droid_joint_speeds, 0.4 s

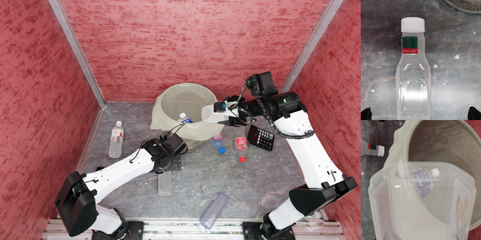R joints 20 93 113 -69 -28 -72, 340 -97 357, 38 62 -68, 86 2 50, 54. L joints -45 83 65 -57 -13 -48, 235 119 134, 33 0 -95, 6 -100 2, 89. Camera -112 55 880, 63 0 -78, 1 -100 0

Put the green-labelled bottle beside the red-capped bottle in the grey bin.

[0.08, 0.24, 0.40, 0.19, -0.05, 0.28, 0.85, 0.01, 0.01, -0.06, 0.04, 0.02, 0.01, 0.01]
